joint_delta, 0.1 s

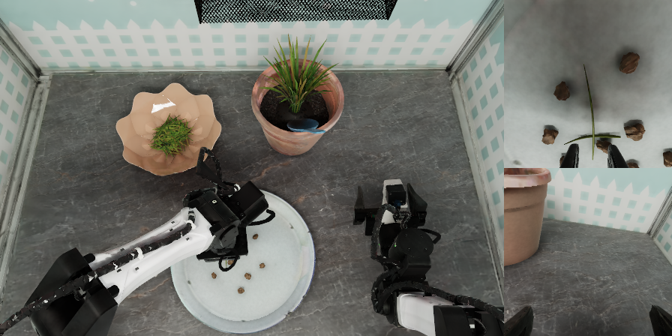R joints 0 87 11 65 2 -9, 360 -310 109, 98 -3 -22, 0 -98 17, 94. L joints -48 114 82 -58 0 -53, 247 34 44, 0 1 -100, 10 -99 -1, 20. Camera 58 -34 916, 40 1 -91, 0 -100 -1

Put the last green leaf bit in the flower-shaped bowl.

L504507487523504463501
